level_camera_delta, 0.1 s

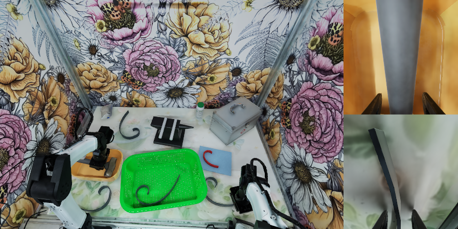R 290 859 241, 0 100 0, 20 0 -98, 30. L -378 832 430, -30 95 4, 9 -1 100, 52. Camera 877, 0 73 68, 100 1 0

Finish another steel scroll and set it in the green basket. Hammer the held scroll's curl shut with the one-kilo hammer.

R500500500500500500501 L498502499499500501501
